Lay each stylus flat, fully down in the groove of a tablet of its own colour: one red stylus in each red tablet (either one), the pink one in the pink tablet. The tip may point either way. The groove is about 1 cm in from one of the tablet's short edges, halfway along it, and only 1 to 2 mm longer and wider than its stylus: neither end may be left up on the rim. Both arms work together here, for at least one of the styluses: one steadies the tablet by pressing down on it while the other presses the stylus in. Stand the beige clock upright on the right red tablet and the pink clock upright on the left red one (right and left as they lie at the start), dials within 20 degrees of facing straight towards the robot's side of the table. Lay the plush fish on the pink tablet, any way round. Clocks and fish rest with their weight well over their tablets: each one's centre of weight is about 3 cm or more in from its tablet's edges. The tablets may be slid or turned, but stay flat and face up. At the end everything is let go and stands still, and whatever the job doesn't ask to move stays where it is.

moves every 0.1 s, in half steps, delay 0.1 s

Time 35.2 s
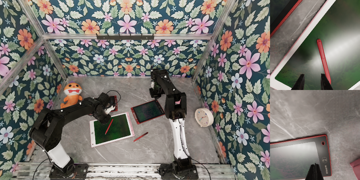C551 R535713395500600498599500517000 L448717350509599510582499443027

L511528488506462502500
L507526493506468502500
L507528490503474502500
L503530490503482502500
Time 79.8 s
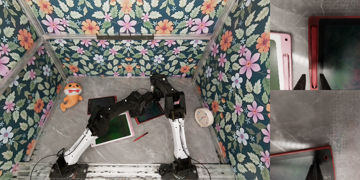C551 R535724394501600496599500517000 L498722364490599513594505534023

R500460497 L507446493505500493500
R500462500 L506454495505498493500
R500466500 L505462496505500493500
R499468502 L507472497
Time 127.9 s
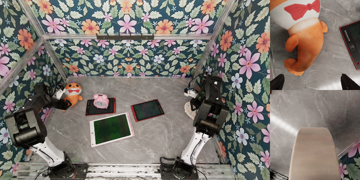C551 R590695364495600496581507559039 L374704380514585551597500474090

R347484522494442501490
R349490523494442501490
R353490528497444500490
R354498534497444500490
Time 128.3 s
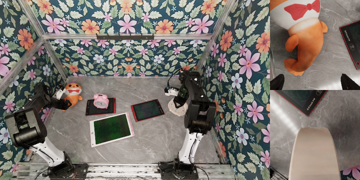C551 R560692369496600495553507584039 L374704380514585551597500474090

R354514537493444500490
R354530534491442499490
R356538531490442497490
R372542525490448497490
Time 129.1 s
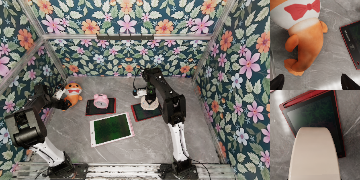C551 R520700379499600493504507600039 L374704380514585551597500474090

R498542499494496498490
R501544498
R500536503
R498528506
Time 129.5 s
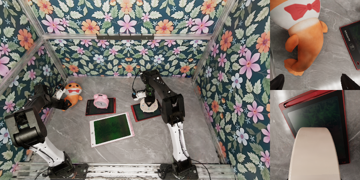C551 R520704378500599490502510599039 L374704380514585551597500474090

R498522506
R498518503
R500516500
R500514500
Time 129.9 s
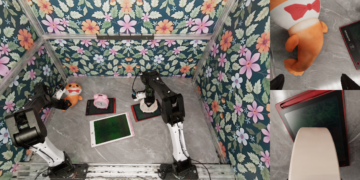C551 R520706379500600491502509600039 L374704380514585551597500474090

R500510500
R500510500
R500510500
R500510500
R500510500
R500506500
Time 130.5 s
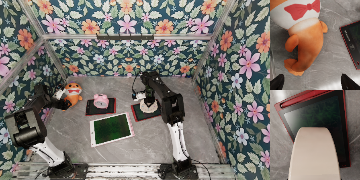C551 R520707379500599490502510599039 L374704380514585551597500474090

hold
hold
R499500502500500500534
R499500502500500500534
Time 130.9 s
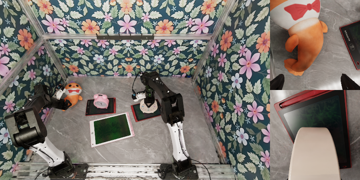C551 R520707379500599490502510599044 L374704380514585551597500474090

R500500500500500500522
R501502498
R502504497
R501504496
R500496497500500500500
R501488498503500500500
R502466501508500503500
R502444504515500506500
R501414508524500507500
R499384509532500510500
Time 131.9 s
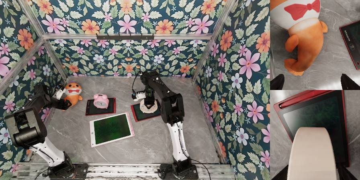C551 R519705379500600492501508600072 L374704380514585551597500474090

R507378500535510513500
R514386490535520513500
R529426466530544514500
R536458449527562514500
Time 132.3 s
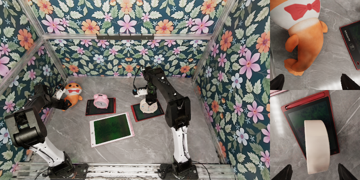C551 R521692377496600504505496600072 L374704380514585551597500474090

R539482442525576517500
R535486451528582520500
R532488459530586524500
R530490460532588525500
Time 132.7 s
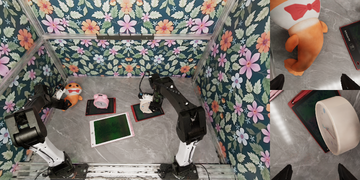C551 R528692362495599509537493593072 L374704380514585551597500474090

R529492459530588526500
R527494458531588529500
R527496458530588531500
R528498456529588532500
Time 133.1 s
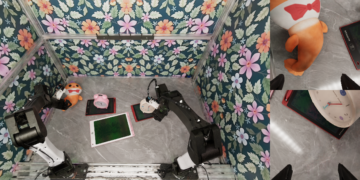C551 R534695350492598520570491570072 L374704380514585551597500474090

R525498464527580531500
R522498469525574530500
R515494486524558525500
R510492497521546519500
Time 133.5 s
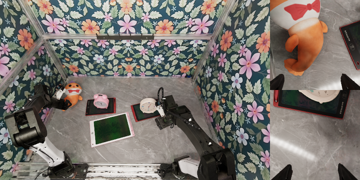C551 R539697339491595529591497541072 L374704380514585551597500474090

R504488512518530513500
R502486518516520509500
R501486520515514506500
R501486520515510506500
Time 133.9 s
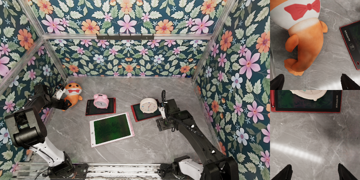C551 R540698337490594532596500528072 L374704380514585551597500474090

R500486517514508505500
R500486517514506505500
R501488516512506504500
R501492513509504501500
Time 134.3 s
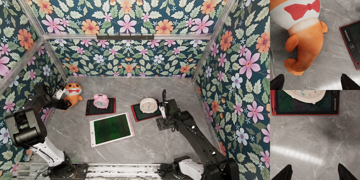C551 R540697338489593536597501526072 L374704380514585551597500474090

R500496507
hold
hold
hold
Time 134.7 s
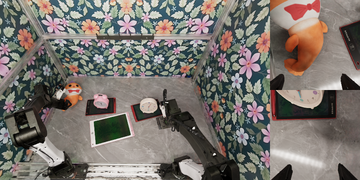C551 R540696340490592539597501524072 L374704380514585551597500474090

hold
L495520514500498500500
L492542529500496500500
L495560538
L501572540
L503564537
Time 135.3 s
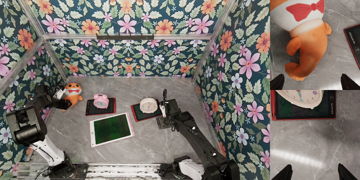C551 R540696340490592539597501524072 L373708383513585551597500476090

L506550533
L505542528
L503538524
L505536521
